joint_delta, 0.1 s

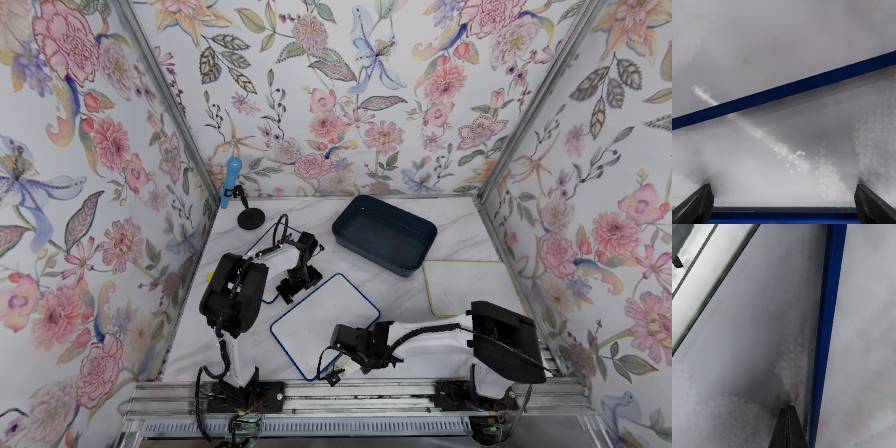R joints 75 99 52 -27 10 -57, 115 15 13, 24 21 -95, 72 62 31, 0. L joints -23 110 67 -48 1 -63, 304 180 13, 0 0 -100, 66 -75 0, 94. Camera -124 61 886, 64 0 -77, -1 -100 -1

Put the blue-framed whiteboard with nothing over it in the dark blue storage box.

L489489492499501487500
